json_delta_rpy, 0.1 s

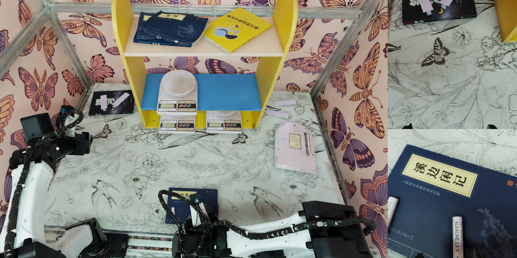R 94 -19 58, 63 27 -73, 36 -93 -3, 37. L 290 375 201, 70 0 -72, 1 -100 0, 60. Camera -98 -27 848, 57 4 -82, 6 -100 -1

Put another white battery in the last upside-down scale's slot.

{"right": {"position": {"x": 1.2, "y": -0.5, "z": -5.0}}, "left": {"grip": 0.65}}
